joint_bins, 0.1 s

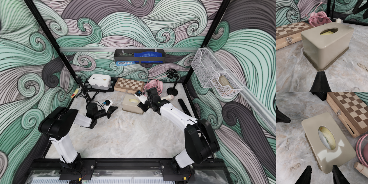R joints 24 93 63 -17 -16 -20, 377 -82 151, 49 52 -70, 76 -64 6, 38. L joints -11 110 34 56 43 13, 382 113 82, 55 -80 -26, -82 -57 1, 0. Camera -58 -63 799, 65 0 -76, 0 -100 0

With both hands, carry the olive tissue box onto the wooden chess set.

129 121 106 161 141 141 0 126 136 135 130 122 126 0
